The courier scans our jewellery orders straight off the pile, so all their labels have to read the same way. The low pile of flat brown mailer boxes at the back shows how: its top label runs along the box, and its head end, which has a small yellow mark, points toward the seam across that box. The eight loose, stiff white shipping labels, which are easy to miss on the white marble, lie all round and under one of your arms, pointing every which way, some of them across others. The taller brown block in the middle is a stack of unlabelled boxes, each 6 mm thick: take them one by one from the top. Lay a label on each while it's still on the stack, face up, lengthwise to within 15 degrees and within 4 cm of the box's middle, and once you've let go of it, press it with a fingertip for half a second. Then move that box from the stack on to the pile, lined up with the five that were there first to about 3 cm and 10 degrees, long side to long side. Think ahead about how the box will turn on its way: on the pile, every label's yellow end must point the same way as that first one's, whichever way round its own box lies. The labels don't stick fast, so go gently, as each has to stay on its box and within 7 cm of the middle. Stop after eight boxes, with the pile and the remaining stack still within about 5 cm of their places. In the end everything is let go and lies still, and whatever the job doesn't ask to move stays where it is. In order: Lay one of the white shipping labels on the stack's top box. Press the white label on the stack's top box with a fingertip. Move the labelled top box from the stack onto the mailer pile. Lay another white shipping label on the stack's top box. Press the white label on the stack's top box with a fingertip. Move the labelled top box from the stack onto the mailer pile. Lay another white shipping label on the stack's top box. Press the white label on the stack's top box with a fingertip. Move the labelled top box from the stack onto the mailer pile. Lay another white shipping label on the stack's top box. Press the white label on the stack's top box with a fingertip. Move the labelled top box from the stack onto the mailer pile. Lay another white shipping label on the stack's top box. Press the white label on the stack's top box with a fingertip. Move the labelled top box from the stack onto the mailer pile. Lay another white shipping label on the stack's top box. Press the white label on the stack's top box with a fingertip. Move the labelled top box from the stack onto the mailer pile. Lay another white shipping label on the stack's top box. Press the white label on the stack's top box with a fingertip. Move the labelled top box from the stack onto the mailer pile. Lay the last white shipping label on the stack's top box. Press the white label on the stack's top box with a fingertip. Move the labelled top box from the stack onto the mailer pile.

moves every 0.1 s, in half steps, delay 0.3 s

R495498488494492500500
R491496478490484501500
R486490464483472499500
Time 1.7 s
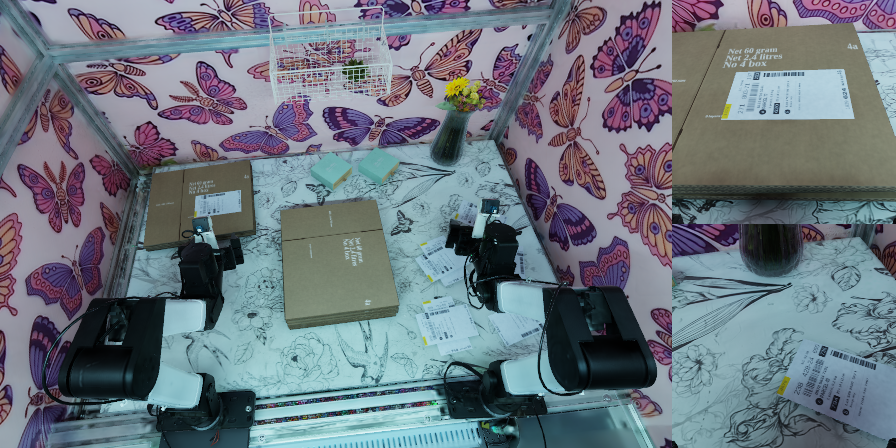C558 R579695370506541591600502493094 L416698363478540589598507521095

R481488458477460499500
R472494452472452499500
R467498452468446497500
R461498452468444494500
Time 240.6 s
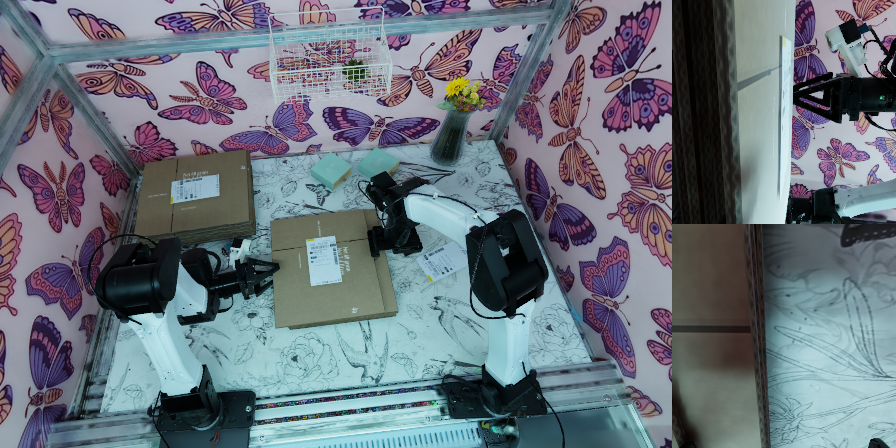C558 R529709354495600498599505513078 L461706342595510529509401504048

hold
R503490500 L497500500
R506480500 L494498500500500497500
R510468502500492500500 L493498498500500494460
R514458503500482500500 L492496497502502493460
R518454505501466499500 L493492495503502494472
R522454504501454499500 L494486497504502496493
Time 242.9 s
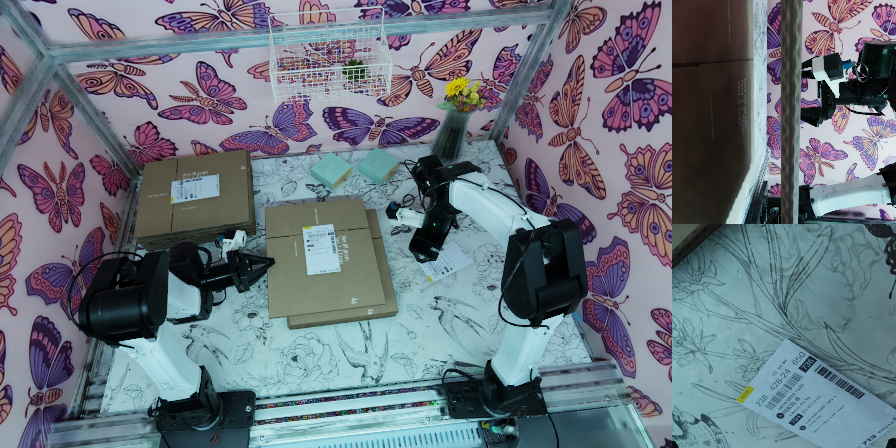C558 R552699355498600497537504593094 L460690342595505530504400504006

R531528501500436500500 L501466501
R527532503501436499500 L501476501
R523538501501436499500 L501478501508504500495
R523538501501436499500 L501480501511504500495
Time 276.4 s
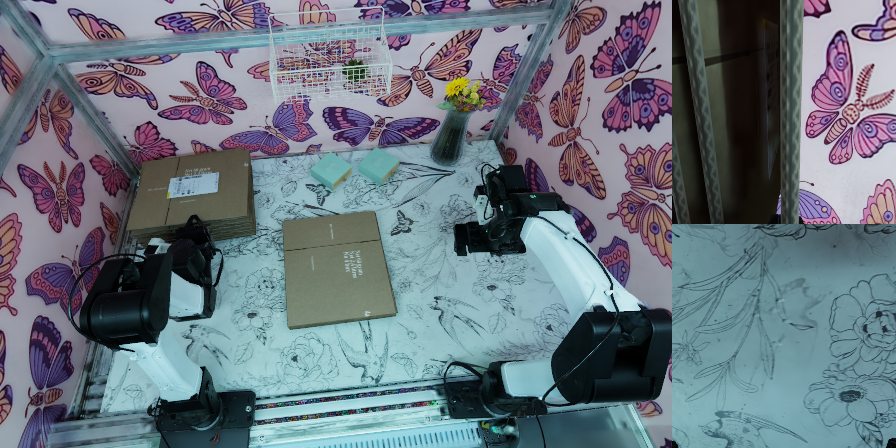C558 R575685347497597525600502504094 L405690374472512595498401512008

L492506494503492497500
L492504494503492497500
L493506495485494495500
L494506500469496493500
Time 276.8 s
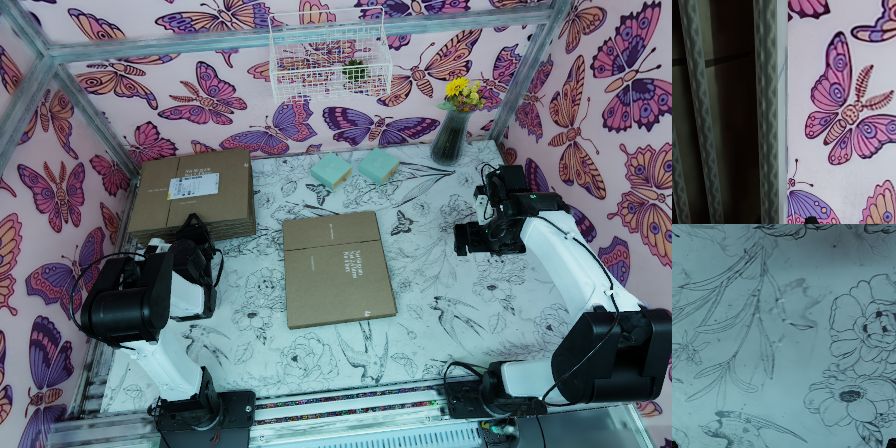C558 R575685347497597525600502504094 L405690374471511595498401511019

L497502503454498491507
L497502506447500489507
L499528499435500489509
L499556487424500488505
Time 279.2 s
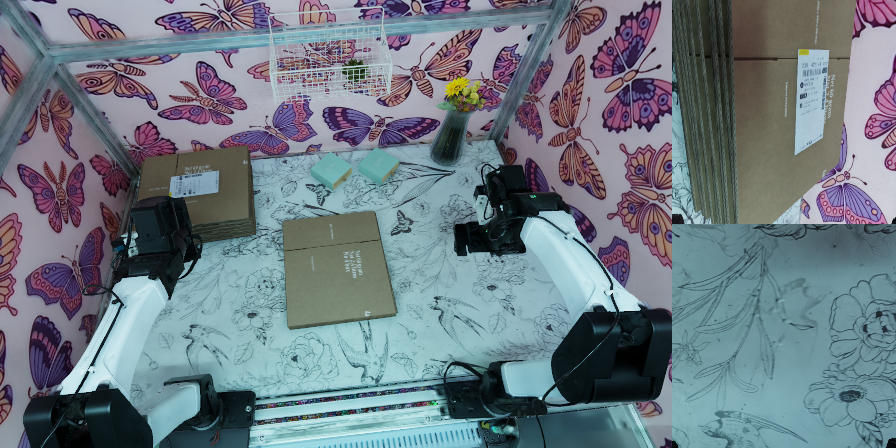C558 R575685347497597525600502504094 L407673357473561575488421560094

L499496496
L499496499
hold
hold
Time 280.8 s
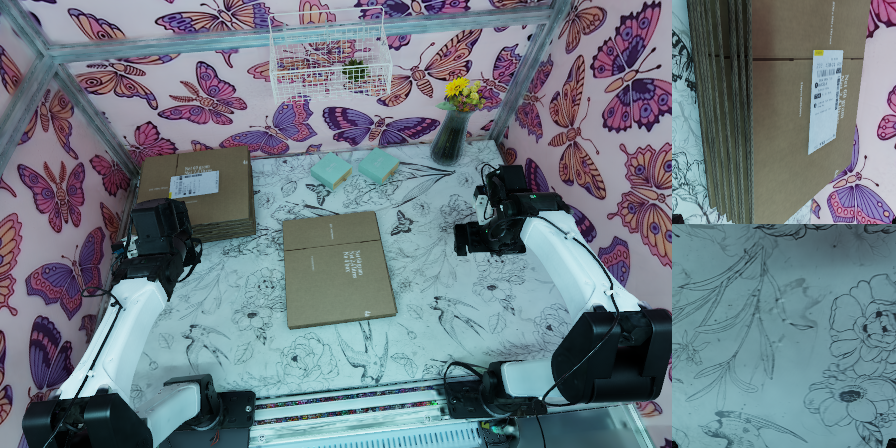C558 R575685347497597525600502504094 L407673355473563573488422562094

hold
hold
hold
hold
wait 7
done
